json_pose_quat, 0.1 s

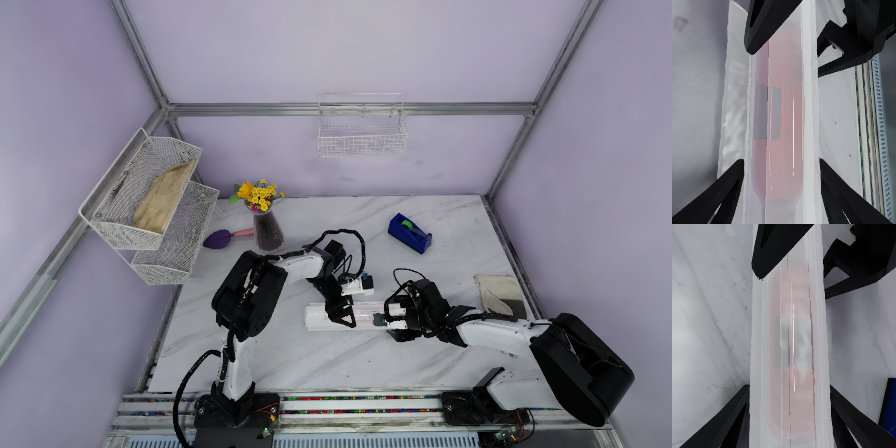R 229 -98 31, 37 51 -78, 90 2 44, 75. L 237 16 36, -34 -53 -78, -91 -2 41, 72. Camera -128 65 882, 64 -1 -77, -1 -100 0
{"right": {"position": [0.229, -0.098, 0.031], "rotation": [0.031, -0.615, -0.714, -0.333], "gripper": 0.075}, "left": {"position": [0.237, 0.016, 0.036], "rotation": [0.330, 0.712, -0.618, 0.047], "gripper": 0.072}}

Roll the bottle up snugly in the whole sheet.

{"right": {"position": [0.229, -0.096, 0.032], "rotation": [0.036, -0.615, -0.712, -0.336], "gripper": 0.062}, "left": {"position": [0.237, 0.018, 0.041], "rotation": [0.332, 0.710, -0.619, 0.047], "gripper": 0.078}}
